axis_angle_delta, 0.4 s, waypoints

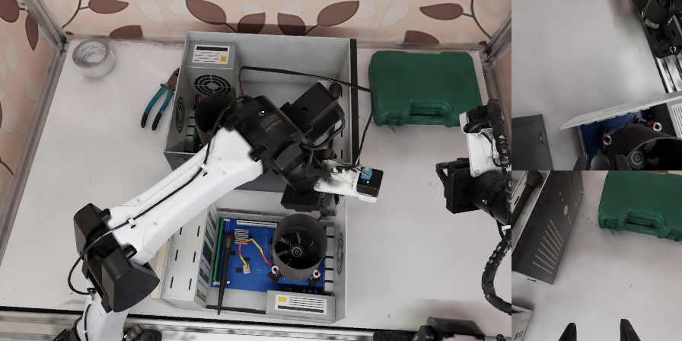R 267 -297 258, 68 12 -72, 17 -99 -1, 29. L 223 -108 210, -23 -52 -82, -94 34 5, 17. Camera -3 1 857, 41 2 -91, 0 -100 -2

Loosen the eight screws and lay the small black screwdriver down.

right position: 0.0 0.0 0.0
left position: -0.9 -0.2 0.2; rotation: -0.50 0.72 -0.49 3.7; gripper: 0.0
